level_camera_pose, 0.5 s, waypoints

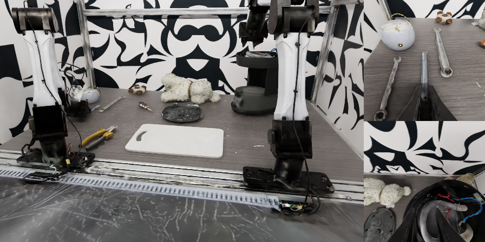R 269 114 1055, 7 67 74, 99 1 -10, 36. L -398 379 996, 20 46 86, 97 -1 -22, 13. Camera 393, 0 39 92, 100 0 0
R567528514507567574599501490036 L401595499520546586597499478013

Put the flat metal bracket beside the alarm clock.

R568530513508569572599500489037 L399595499517546587598500481000
